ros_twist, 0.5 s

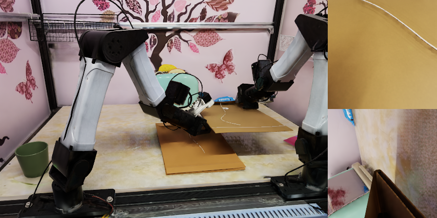R 440 -283 100, 82 17 -55, -56 4 -83, 2. L 274 -100 55, 25 -83 -50, -95 -31 4, 0. Camera -436 137 399, 93 -11 -34, -11 -99 0

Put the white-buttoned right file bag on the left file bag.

right_twist: {linear: {x: -0.052, y: 0.205, z: -0.003}, angular: {x: -0.02, y: -0.01, z: 0.12}}
right_gripper: {position: 0.000}
left_twist: {linear: {x: -0.069, y: 0.192, z: -0.035}, angular: {x: 0.06, y: 0.02, z: -0.12}}
left_gripper: {position: 0.000}
